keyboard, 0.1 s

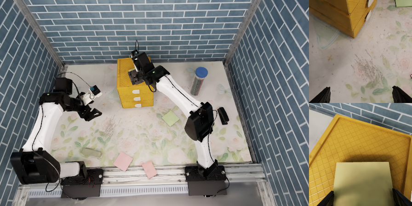R -77 733 597, -31 70 64, 89 -2 45, 74. L -288 785 425, 46 83 32, 59 -2 -81, 84. Camera 986, 0 87 50, 100 0 0

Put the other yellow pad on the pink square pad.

R> f2 x41 L> x1
